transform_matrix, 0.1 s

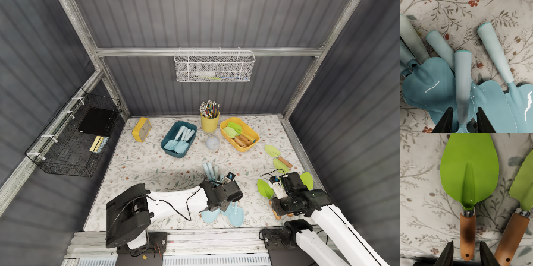R 120 -287 54, 17 3 -99, 18 -98 0, 34. L 167 -35 64, 34 -25 -91, -61 -79 -2, 31. Camera -49 60 799, 63 -1 -78, -2 -100 -1
right matrix: 0.969 0.179 0.167 0.120 0.177 -0.984 0.026 -0.287 0.169 0.005 -0.986 0.054; gripper: 0.034
left matrix: 0.713 -0.612 0.341 0.167 -0.561 -0.790 -0.246 -0.035 0.420 -0.016 -0.908 0.064; gripper: 0.031

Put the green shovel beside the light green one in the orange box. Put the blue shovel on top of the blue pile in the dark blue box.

right matrix: 0.968 0.179 0.177 0.126 0.176 -0.984 0.035 -0.286 0.180 -0.003 -0.984 0.039
left matrix: 0.709 -0.617 0.342 0.174 -0.557 -0.787 -0.264 -0.041 0.433 -0.003 -0.902 0.051; gripper: 0.032
